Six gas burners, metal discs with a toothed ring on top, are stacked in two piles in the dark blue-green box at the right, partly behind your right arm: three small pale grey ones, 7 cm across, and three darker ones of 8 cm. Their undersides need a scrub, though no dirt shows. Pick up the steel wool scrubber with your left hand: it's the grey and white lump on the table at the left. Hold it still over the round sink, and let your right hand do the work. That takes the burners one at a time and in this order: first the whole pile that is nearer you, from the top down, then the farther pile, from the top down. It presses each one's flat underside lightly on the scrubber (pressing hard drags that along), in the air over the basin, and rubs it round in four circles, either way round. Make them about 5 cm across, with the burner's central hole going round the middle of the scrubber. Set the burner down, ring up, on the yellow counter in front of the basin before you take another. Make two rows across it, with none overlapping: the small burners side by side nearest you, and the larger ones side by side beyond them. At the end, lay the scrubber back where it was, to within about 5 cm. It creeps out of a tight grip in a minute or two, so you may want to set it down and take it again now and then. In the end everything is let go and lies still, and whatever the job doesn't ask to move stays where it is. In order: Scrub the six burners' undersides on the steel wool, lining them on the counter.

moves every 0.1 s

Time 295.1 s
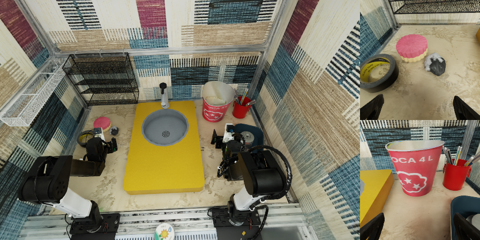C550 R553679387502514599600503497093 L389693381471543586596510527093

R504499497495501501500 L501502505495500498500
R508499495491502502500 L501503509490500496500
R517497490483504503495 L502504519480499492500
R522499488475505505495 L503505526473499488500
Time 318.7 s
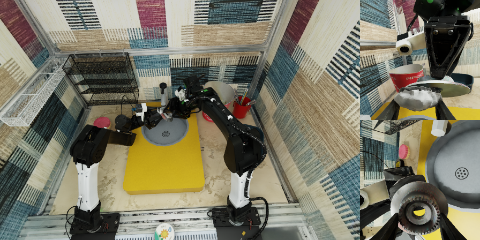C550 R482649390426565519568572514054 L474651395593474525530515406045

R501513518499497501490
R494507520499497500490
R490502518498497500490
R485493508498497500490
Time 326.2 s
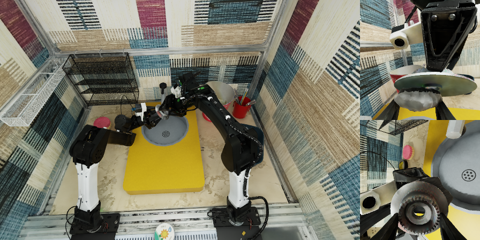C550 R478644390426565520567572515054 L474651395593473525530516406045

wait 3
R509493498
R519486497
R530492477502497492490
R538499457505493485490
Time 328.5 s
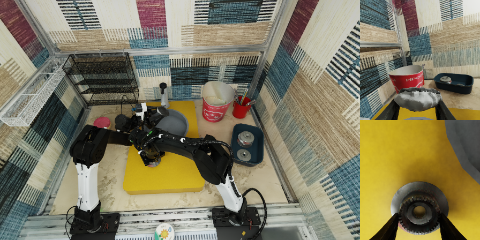C550 R461691353486597520583501555054 L475650395593474524529516406045

R496509514504502499519
R500508510502502498519
R504508506502502498516
R506503505502502498500
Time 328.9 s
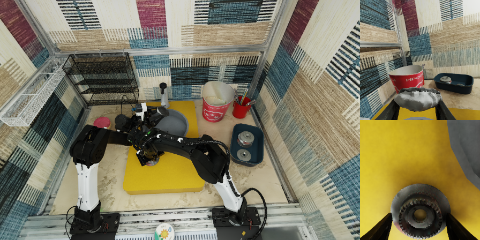C550 R458692355484596521583501555071 L475650395593474524529516406045

R506497504501502498500
R508491504501502497500
R509481499501502497500
R511472496501501497500
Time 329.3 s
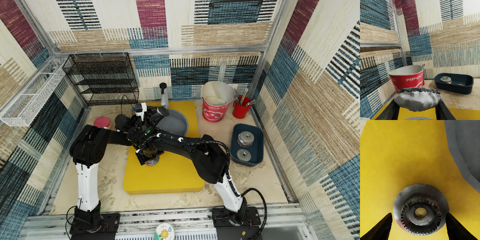C550 R458690355484596521583501555071 L475650395593474525529516406045

R514471494501502497500
R515469492501502497500
R513473493
R510475495
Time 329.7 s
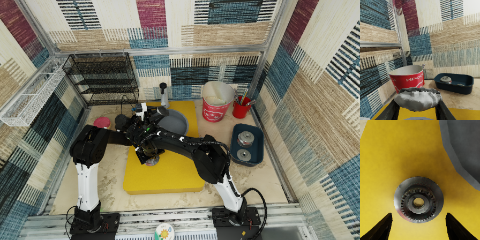C550 R460687353487597520584500555071 L475650395593473525529516406045

R509479497503501500500
R508482499503501500500
R507483499503501501500
R507483499503501501500
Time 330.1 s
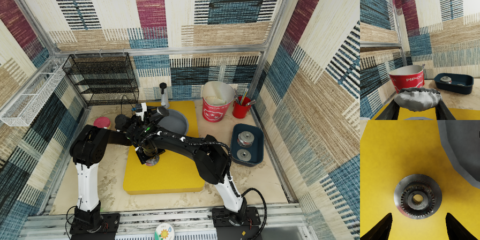C550 R461685353487597521584499555071 L475650395593474525529516406045

R506484499503501501500
R504491499
R503500499
R502506499
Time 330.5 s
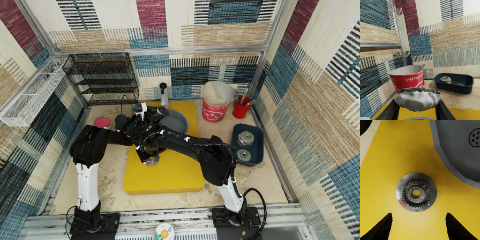C550 R462680353486596524584499554071 L475651395593474525529516406045

R501506500
R500506500
R500506500
R500506500
R500506500
R500506500
R500505500
R500504500
R500504500
R500504500
R499503500
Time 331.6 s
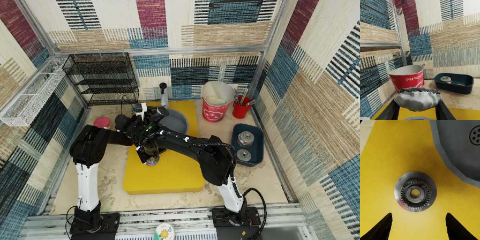C550 R462681353487597523584498554071 L475651395593474525529516406045

hold
hold
R499498501
R499498501
R511494500500503501500
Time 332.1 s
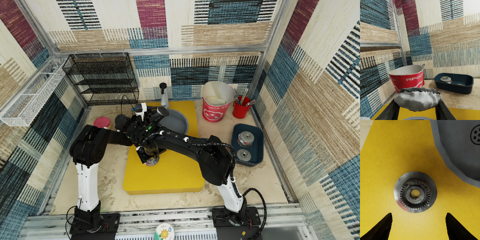C550 R462682353488597523584498554071 L475651395593474525529516406045

R523490499500506501500
R548486500500511501500
R566477503502515503500
R579474509503519504500
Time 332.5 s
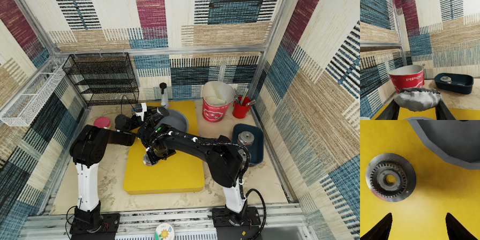C550 R478683352493598521589497545071 L475651395593474525529516406045

R581478513504520505500
R580487513504519504500
R580494512503519502500
R579495512503518502500
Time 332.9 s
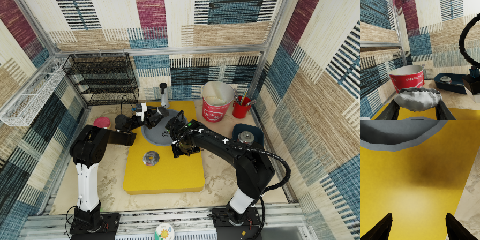C550 R502681355497597523597497525071 L475651395593474525529516406045

R578494512503517502500
R578494511503515502500
R577495509503514502500
R576497508503513502500
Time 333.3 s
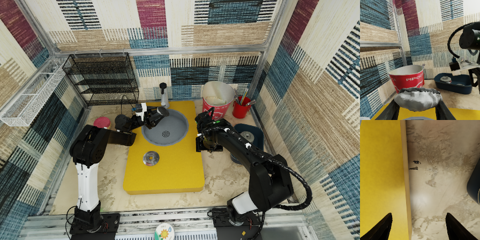C550 R533681360503597524600497498071 L475651395593474525529516406045

R575497508503512502500
R575497509503511501500
R575497510503511501500
R571502510503510501500
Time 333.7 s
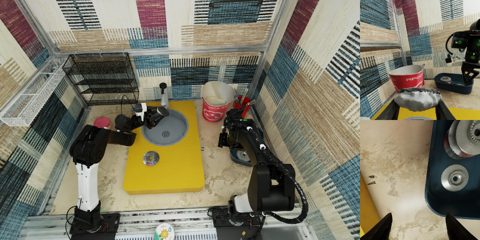C550 R557682363507597524598498478071 L475651395593474525529516406045

R567509510502510501500
R551524510502505501500
R538535510
R523543509504496501500
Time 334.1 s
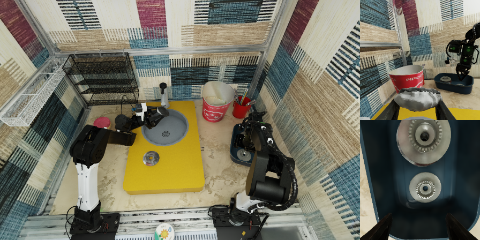C550 R579692364510597520593498464071 L475651395593474525529516406045

R514547509504495501500
R509539511506495500500
R509529513507496499500
R507512514508497499500
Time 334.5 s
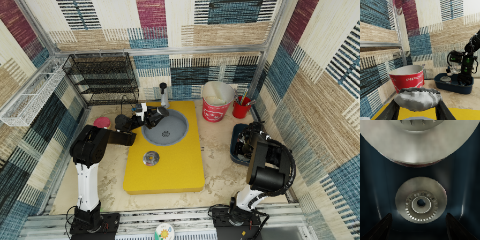C550 R581706363509598519594498467071 L475651395593474525529516406045

R505501514507498499500
R502496510505498500500
R500497506503498500500
R500497504502498501500
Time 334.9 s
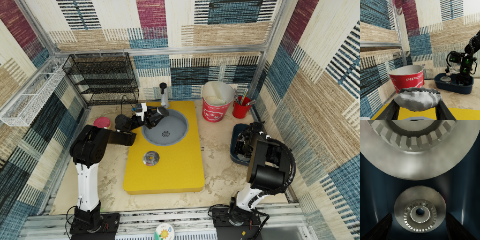C550 R582707365510597523594498467071 L475651395593474525529516406045

R499497503
R499498502
R500498502
R501498502
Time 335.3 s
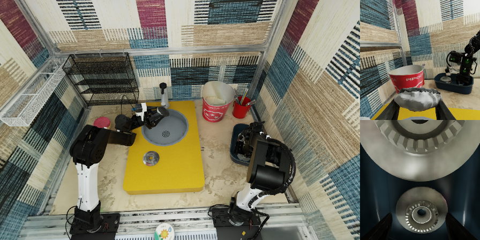C550 R582707366508597524595500469071 L475651395593474525529516406045

R501498501
R501498501
R500498501
R500498501
R501498501
R501498501
R500498501
R500498501
R500498501
R500498501
R500498501
R500498501
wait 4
R501500500500500499478
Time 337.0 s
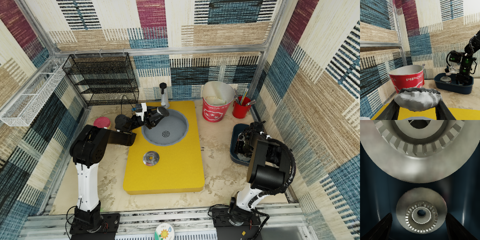C550 R582706366508597524595500469066 L475651395593474525529516406045

R500499500500500499478
R501499499500500500480
R501499500501500500492
R500500499500500500482
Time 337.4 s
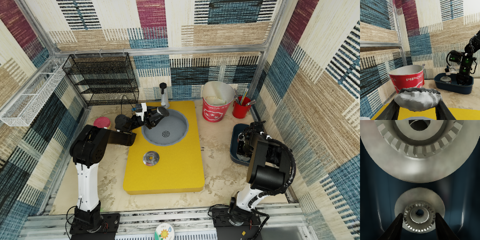C550 R582706366508597525595500469042 L475651395593474525529516406045

R500500500500500500486
R499491497500500500488
R499482495500500500488
R498467495500500500488
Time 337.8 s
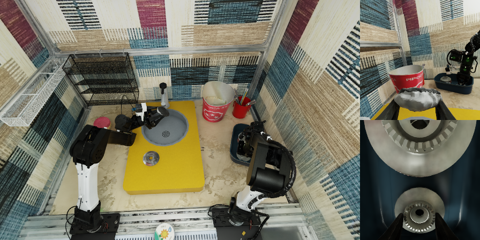C550 R582703365508597525595500469041 L475651395593474525529516406045

R499456497
R497443498
R494434495
R475438499497496507490
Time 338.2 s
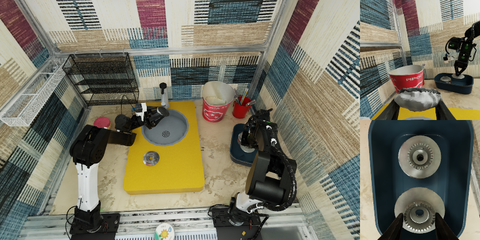C550 R583686368510595529595500469041 L475651395593474525529516406045

R457445502496493514490
R435464506495488521490
R423477510495486526490
R418488514494486529490
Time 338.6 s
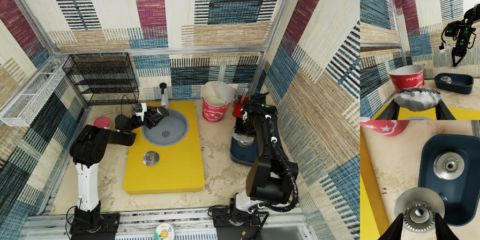C550 R566666374492594533597514482041 L475651395593474525529516406045

R417490517494486530490
R417485521497487530490
R417480523498487529490
R417478525499486529490
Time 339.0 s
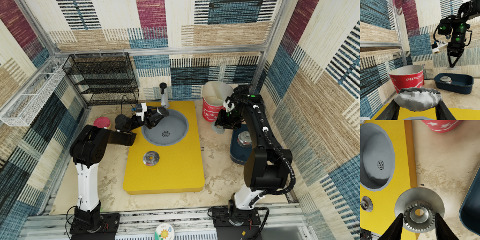C550 R544661380467590529593536495041 L475651395593474525529516406045

R417478526499486530490
R419479526499486530490
R419479526499486529490
R426480525500487526490
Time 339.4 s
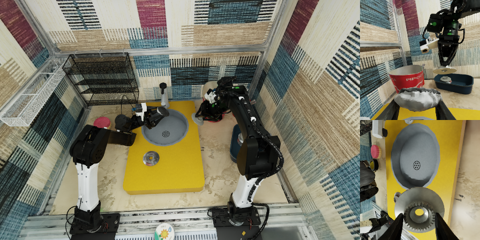C550 R517653388439576522579560510041 L475651395593474525529516406045

R433482523501489523490
R442486520500493517490
R448489519499496511490
R450491519499498508490
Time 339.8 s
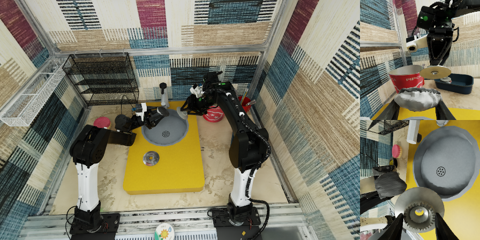C550 R500647393428567518570570516041 L475651395593474525529516406045

R452494519498499505490
R459499517498500504490
R465503516498501502490
R479508512497502501490
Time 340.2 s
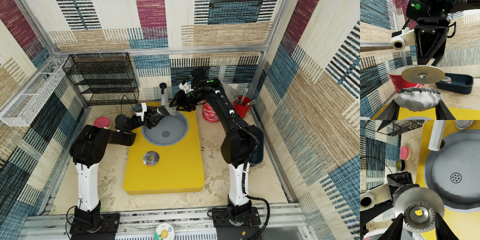C550 R487644396426565516567572517041 L475651395593474525529516406045

R488508510
R494509509
R496508508
R495508508
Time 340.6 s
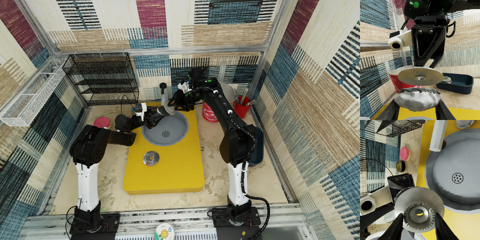C550 R486644397426565517567573515041 L475651395593474525529516406045

R495508508
R496508507
R497505505
R498501502
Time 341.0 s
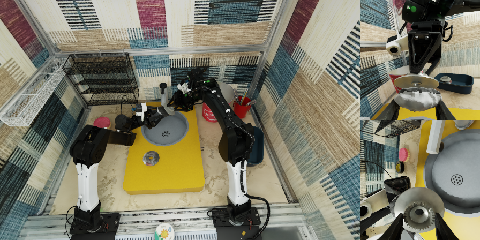C550 R486647399426565516567573514041 L475651395593474525529516406045

R498499500
hold
hold
hold
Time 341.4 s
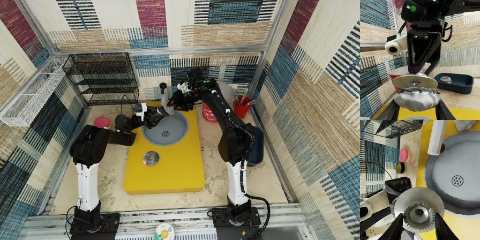C550 R485646399426565517567573515041 L475651395593474525529516406045

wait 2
R489503500
R478508501
R472502501
R473495501
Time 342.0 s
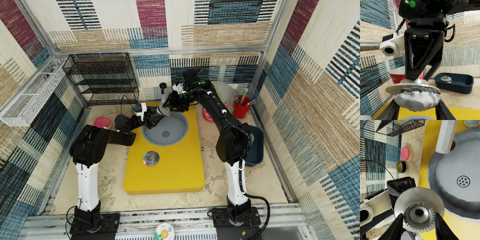C550 R479647398425564516566573516041 L474651396593474525530515406045

R480487496
R483487486 L502499498
R491494476497500498490 L502499498
R498498470496500498490 L502499498
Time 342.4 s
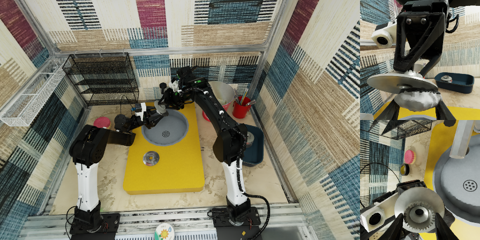C550 R475643398425564519567573517041 L474651396593474525530515406045

R504501465496500499490 L502498498
R508504463497499499490 L501497499
R512511472 L500497499
R515517482 L499497500
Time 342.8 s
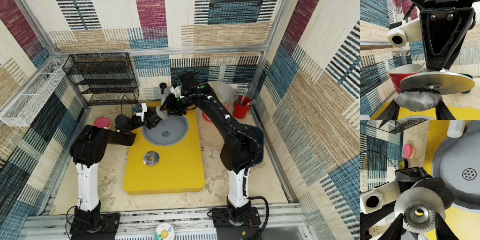C550 R478644389426565518567572515041 L474651395593474525529515405045

R516520495 L499497500
R517523503 L499497500
R513520512 L499497500
R508517517 L499497500
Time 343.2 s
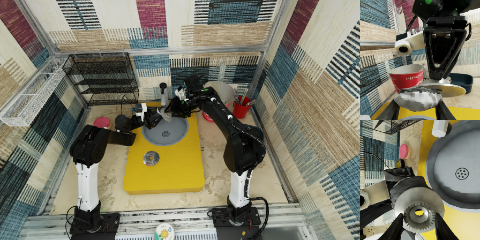C550 R483649391426565518567573514041 L474651395593474525529515406045

R500510521 L499498500
R494504523
R488497516
R485492509498497500490
